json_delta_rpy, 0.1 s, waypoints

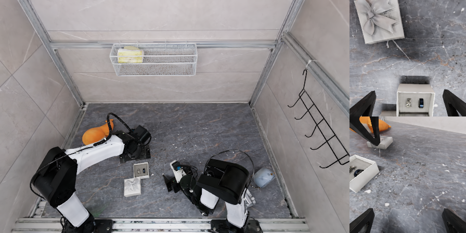R 241 -44 36, 76 54 -37, 58 -82 0, 94. L 301 135 78, 28 7 -96, 19 -98 -1, 94. Camera -129 -57 880, 65 0 -76, 0 -100 0

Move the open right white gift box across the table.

{"right": {"position": {"x": 0.0, "y": -0.1, "z": 0.4}, "rotation": {"roll": 0.1, "pitch": 0.1, "yaw": 0.5}, "grip": 1.00}, "left": {"position": {"x": -34.2, "y": -14.1, "z": -2.2}, "rotation": {"roll": -2.7, "pitch": 11.9, "yaw": -1.4}, "grip": 1.00}}
